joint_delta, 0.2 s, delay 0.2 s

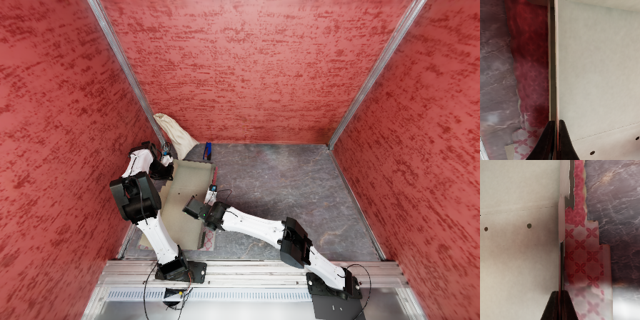R joints 72 141 128 -47 22 70, 236 242 85, 50 33 -80, 5 -93 -36, 2. L joints 27 119 100 -67 10 22, 384 464 83, 14 -13 -98, 7 -99 14, 2. Camera -43 67 800, 63 4 -77, 8 -100 1

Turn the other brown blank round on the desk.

R498464444551500505498 L498484452562496509498
